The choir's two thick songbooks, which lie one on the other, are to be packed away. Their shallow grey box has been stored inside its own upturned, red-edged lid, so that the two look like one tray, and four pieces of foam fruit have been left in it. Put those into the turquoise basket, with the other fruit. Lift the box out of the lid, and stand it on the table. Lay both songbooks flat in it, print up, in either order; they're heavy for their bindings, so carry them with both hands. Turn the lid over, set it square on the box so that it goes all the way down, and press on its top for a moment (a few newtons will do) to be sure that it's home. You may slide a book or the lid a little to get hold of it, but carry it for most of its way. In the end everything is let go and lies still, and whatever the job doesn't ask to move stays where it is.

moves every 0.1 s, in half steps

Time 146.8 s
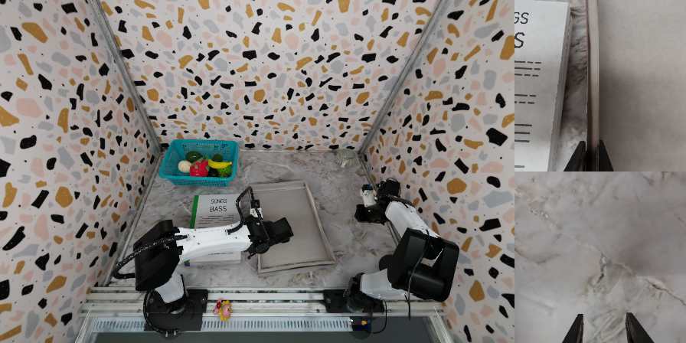C550 R609700356502593537600500495036 L498690337493579561599499512011

R441500502500494500500 L486484498
R435498503500494500500 L484480498
R435494503502496500500 L464482495
R435494505502500500500 L445488492
R443496502500500500500 L441498492
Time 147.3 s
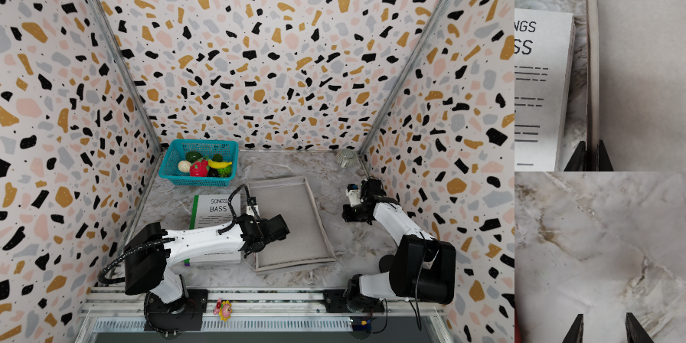C550 R594700357499593537600500503036 L495685337496578563599495512011

R437496503500500500500 L431512486495502507490
R435496503502500500500 L427520486495502509490
R445494503 L435522485495502509490
R439494504502500500500 L437518487495502507490
R445494506 L443516488493504505490
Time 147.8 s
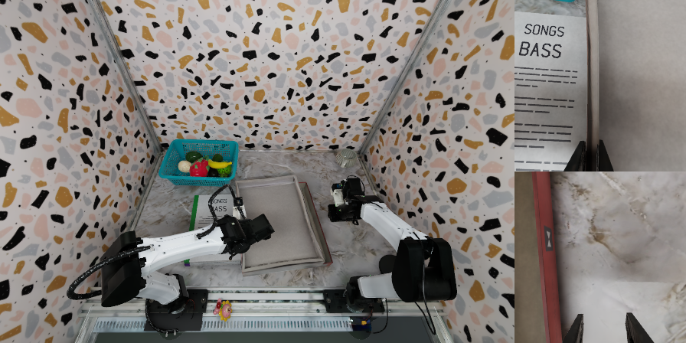C550 R580700357496593536600501508036 L484684336495577563599497513011

R447494507502502500500 L441520488493502505490
R464494509 L459520488493504505490
R474494513 L477522489493504505490
R476492515502504498500 L489524488491504505490
R473492517 L491526489491504505490
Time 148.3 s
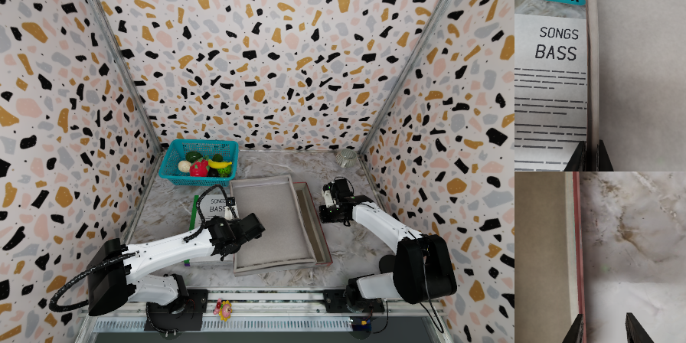C550 R571701356496594535600501510036 L478683336495577564599497512011

R473488519 L491524491491502505490
R481486520504502501500 L491524491493502505490
R483486520 L493520491494502503490
R483486520 L495514493
R481488520 L498506498
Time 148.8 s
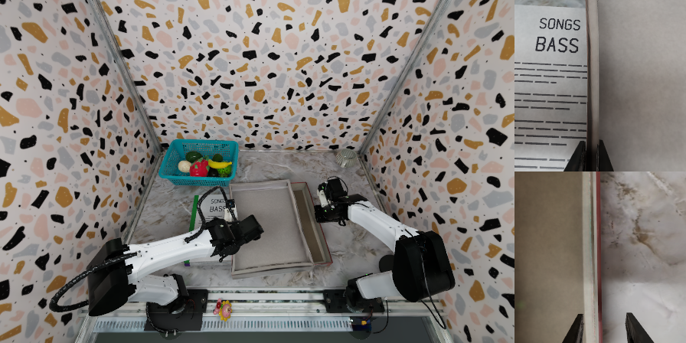C550 R567701357495593535599501510036 L477686334494579561599499511011

R481488518
R490488517
R496488518
R500488518
R500488516
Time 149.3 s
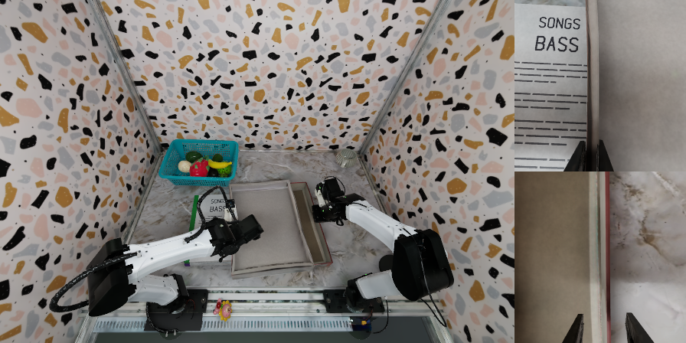C550 R565701357495593535599501510036 L477687334494579561599499511011

R500488516
R500488516
R500490514
R501496506
hold
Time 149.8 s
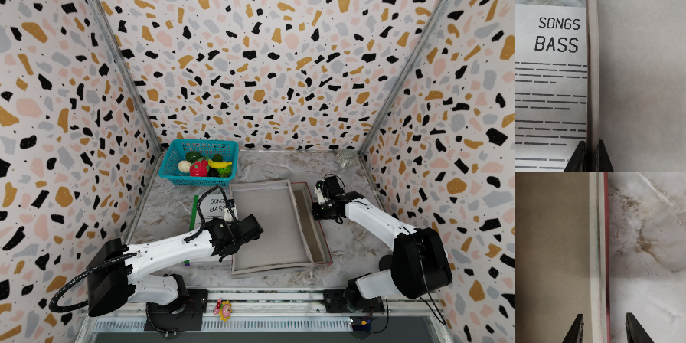C550 R565699359496593537600501509036 L477686334494579561599499511011

hold
hold
R502524502500498500500
R503548505
R503566506
R504574503
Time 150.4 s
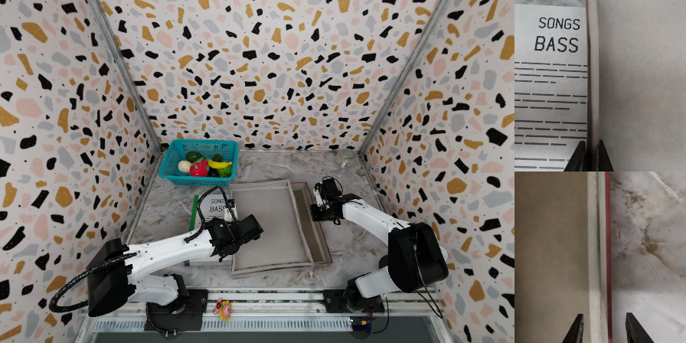C550 R565705359496593536600500509036 L477686334494579561599499511011

R503556505
R501536508504496501500
R501526506506496501500
R502520502504496501464
R503520494500496500464
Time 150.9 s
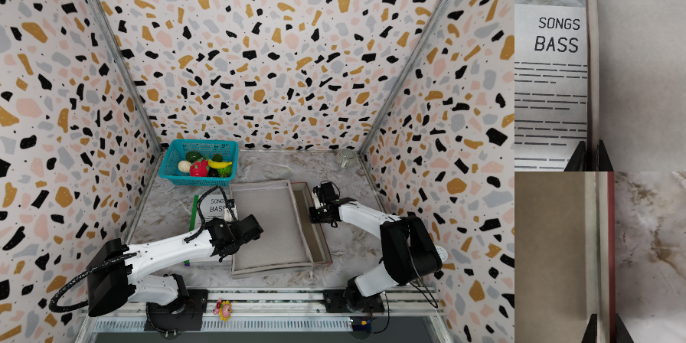C550 R565710361496593537600500510010 L477686334494579561599499511011

R503514494500496500486
R505514493
R505514493
R505514493
R505504493
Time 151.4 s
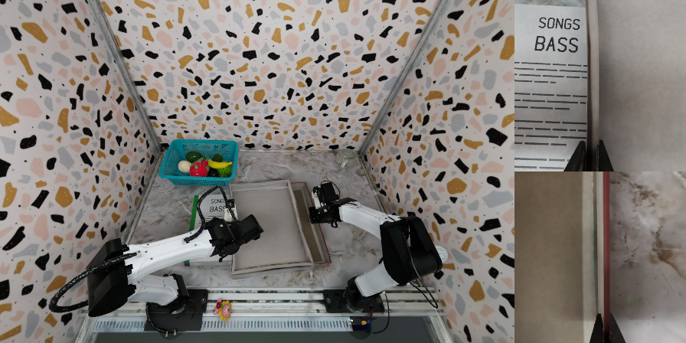C550 R565710361495593538599501510005 L477686334494579561599499511011

R505494493
R505478493
R505462493
R505464493
R503466494
R500472498
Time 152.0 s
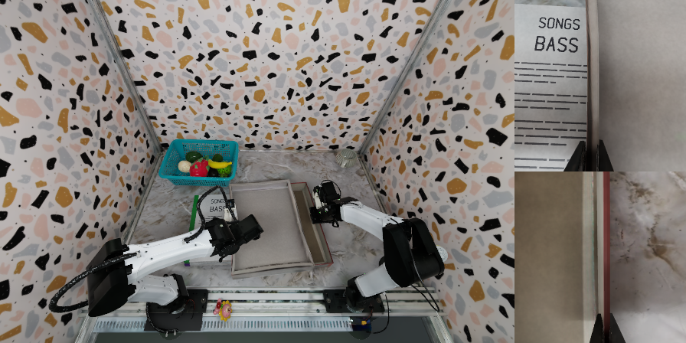C550 R565709360496593536599500511005 L477686334494579561599499511011

R500476502
R500476502
R500476502
R498478502
R495484505
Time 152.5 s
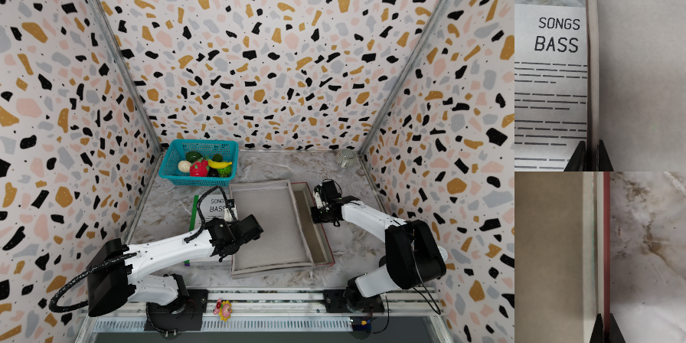C550 R566707359497593536599499512005 L477686334494579561599499511011

R495488507
R495494507
R497496506
R497498504
R497498504
R497498504
R497498504
R497498504
R497498504
R497498504
R497498504
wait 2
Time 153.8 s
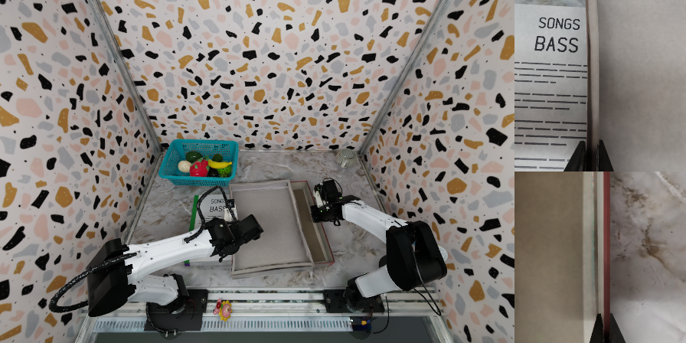C550 R566706360496593537599499512005 L477686334494579561599499511011

hold
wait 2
R527496506 L514498502
R555490510 L526496502
R580490517 L534498503
R584492520 L540494505
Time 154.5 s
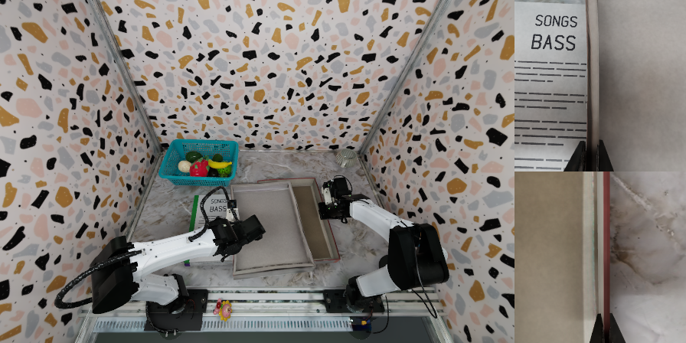C550 R576704363497592539600500506005 L479688334493580560599500511011

R575500514496492497496 L540490505
R569506514494490499496 L537490507
R569512514492488499496 L536494505
R571518512490488501496 L534498505
R571520512490488501496 L534500503
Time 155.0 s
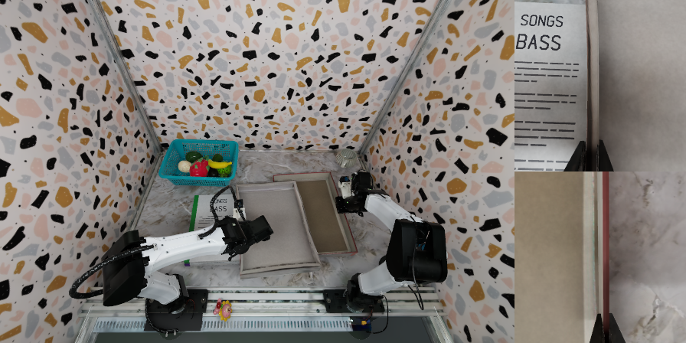C550 R594701369499591541600498505005 L484688335494580560599500511011

R569520510490488503496 L534500505
R565522511490488503496 L536500505
R565522511489490505496 L536500505
R565522509489490505496 L536500505
R563524509489490507496 L536502505
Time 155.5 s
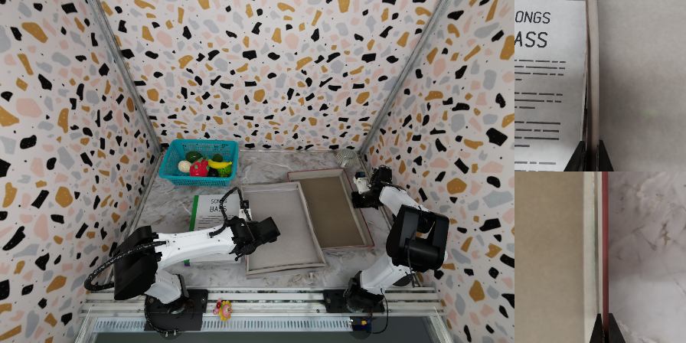C550 R612701375501591542600497505005 L489689335494580560599500511011

R564524507489490507496 L536502505
R562526506487490506496 L536502503
R560526506487490508496 L534504503
R558528506487490508496 L534504503
R558530506486490510496 L534504505
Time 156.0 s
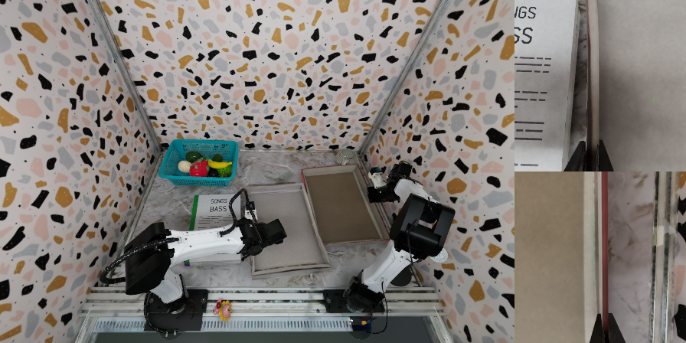C550 R630699381502590543600495505005 L494692335493580560599500511011

R556534502486490510496 L536502505
R539552497486490510496 L530524504
R521570491484492512496 L524550505
R496576485484492512496 L516566504
R488570486486490510496 L508578501
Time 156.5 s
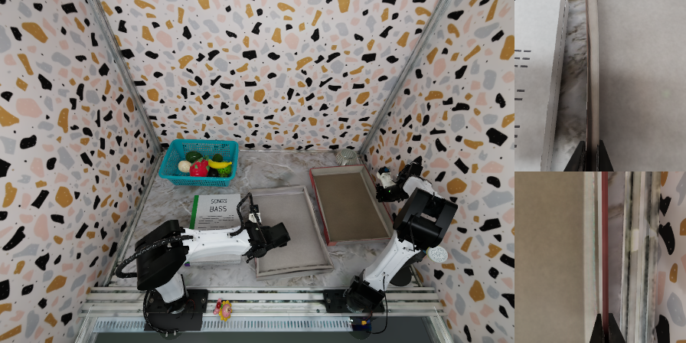C550 R640704384500591541600498505005 L497699336494580560599500511011

R486560486489490507496 L506566501
R488556486491492505496 L512550504
R488552486492492503496 L512534504
R490552484490492503496 L510528501
R490552483490494503530 L504522499502498500526
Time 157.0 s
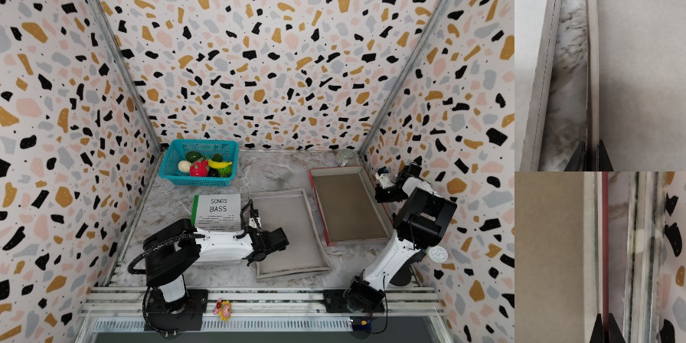C550 R639705384499591542600499506009 L498706337495579562599498511013

R490550483490494503530 L503520496500498502526
R489550480487494504520 L499518494497498504520
R483554473485494506500 L493520491497500508500
R483550473485496506500 L491522489497500510500
R487534478489498505500 L489522488496500512500
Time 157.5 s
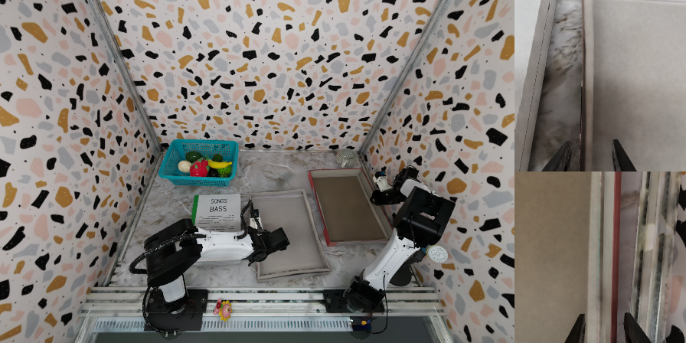C550 R638710383497592539600500509033 L499706337496578562599495512035

R495512489494500503500 L489520490494500511500
R499500496 L489512492497500508500
R498476498 L490482497
R500450498 L494456497
R502414500 L498422500
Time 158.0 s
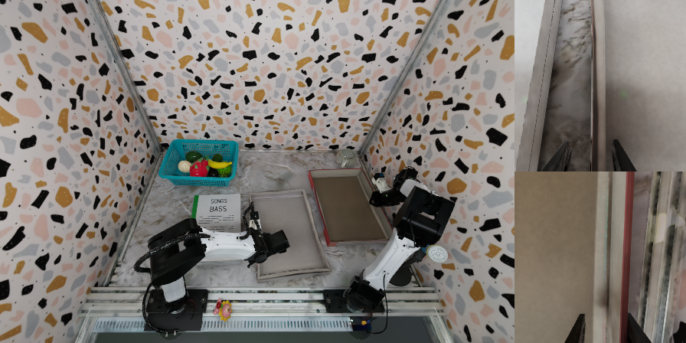C550 R638710381495593536600502509033 L497707335491579560599502512035

R503384505 L506390503
R502402500 L508404503503500494500
R499426496 L500440500
R495454491 L490476497
R497466494 L494486497
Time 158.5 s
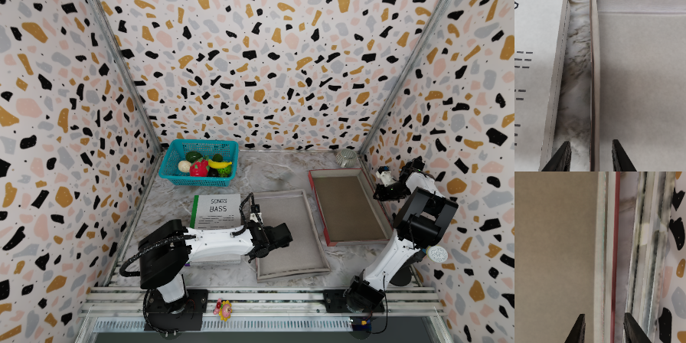C550 R638701382494593535600503509033 L498696336492579561599500512035

R500466500 L500484500
R503466505507500495500 L504484501
R505470507507500495500 L506484503
R505480507505500497500 L508484503
R504494503 L506486503
